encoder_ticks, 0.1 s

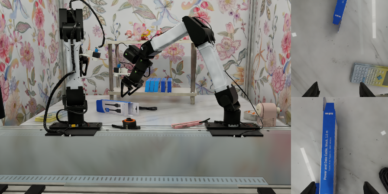R joints 59 115 89 -33 -5 -5, 250 131 97, 18 48 -86, 91 -41 -3, 62. L joints 15 99 96 -92 11 113, 291 351 190, -3 -20 -98, -99 13 1, 54. Camera -1071 -17 333, 98 4 -19, 4 -100 -1
2719,3359,3061,1673,1989,1991,62,2222,3179,3145,1003,2174,3337,54

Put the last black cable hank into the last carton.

2603,3232,2900,1753,1864,1837,62,2168,3152,3111,1014,2177,3295,53
